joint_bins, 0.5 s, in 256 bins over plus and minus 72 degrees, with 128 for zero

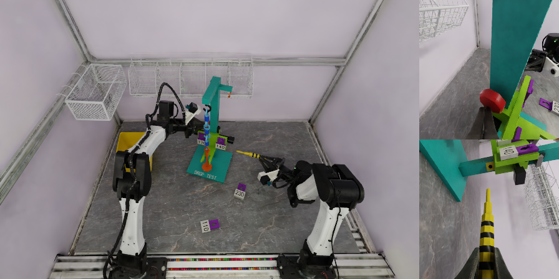R joints -3 116 33 76 -49 -85, 416 -201 98, 70 71 -8, 18 -7 98, 17. L joints -9 126 107 -15 63 32, 521 69 216, 22 -94 -26, -97 -23 1, 0. Camera -102 56 877, 63 -1 -77, -1 -100 1

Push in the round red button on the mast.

128 128 128 128 128 128 10 126 127 126 131 126 126 0
